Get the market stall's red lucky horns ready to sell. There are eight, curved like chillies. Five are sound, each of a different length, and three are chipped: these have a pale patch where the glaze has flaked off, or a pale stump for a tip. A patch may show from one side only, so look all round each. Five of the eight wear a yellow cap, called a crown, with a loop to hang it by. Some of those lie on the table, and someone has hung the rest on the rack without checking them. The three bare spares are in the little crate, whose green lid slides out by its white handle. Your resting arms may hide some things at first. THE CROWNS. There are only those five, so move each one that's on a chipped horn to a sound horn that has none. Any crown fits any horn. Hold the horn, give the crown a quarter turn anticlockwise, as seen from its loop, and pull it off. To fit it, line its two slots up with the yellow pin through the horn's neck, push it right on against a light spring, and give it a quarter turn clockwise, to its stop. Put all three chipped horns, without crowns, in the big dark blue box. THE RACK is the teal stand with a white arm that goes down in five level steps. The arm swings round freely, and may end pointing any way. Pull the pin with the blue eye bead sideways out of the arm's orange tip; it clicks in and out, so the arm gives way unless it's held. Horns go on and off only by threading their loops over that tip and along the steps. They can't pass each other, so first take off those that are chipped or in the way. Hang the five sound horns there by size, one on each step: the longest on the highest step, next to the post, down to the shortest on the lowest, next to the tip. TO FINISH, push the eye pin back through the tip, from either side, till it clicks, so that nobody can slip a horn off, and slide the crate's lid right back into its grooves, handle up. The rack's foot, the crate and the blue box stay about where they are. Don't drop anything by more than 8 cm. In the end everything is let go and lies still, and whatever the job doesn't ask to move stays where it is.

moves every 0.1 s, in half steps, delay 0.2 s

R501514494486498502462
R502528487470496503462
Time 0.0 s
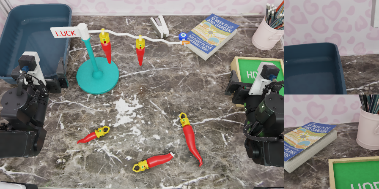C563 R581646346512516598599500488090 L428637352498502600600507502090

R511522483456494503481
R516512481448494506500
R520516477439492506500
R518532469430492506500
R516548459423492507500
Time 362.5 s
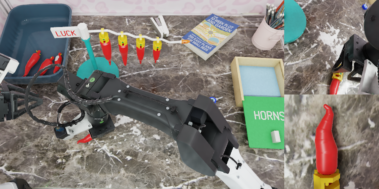C563 R464670308484599495455498589042 L432632316579552532559448438039

R500532491 L501502494
R500532491499500497500 L502502496
R504534488498500495500
R504532488
R504526488
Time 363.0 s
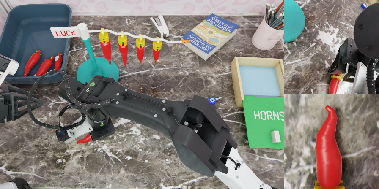C563 R464674307485599494456498590042 L432632315580552531558448438039

R503520490
R503516490
R502516492
R502516492
R502514492
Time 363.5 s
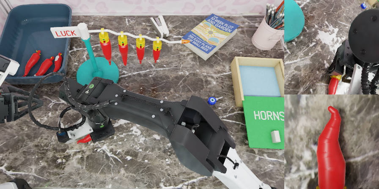C563 R464676307486599494455499589042 L432632315580552531558448438039

R503510495
R501506498
hold
hold
hold
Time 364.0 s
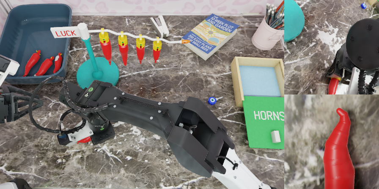C563 R464678306487599494456500590042 L432632315580552531558448438039

hold
R502498501500500500460
R502498501500500500460
R502498501500500500474
R502500501500500500474
R502500501500500500474
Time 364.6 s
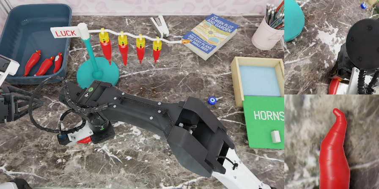C563 R464678306487599494456500590026 L432632315580552531558447438039

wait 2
R504478500
R506454501501498498490
R509426509512488504490
R511400519524480510490
R505404521524482514490
R512396521532476520490
R513398524539470524490
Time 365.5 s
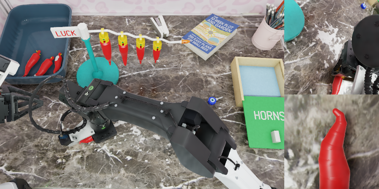C563 R466674306489599496452498588026 L432632315580552531558447438039

R526404524544466524490
R522400529549462527490
R521400530551462527490 L520498496492504498495
R520398532551462527490 L539496493486508497495
R515404532548464526490 L565494490479516497500
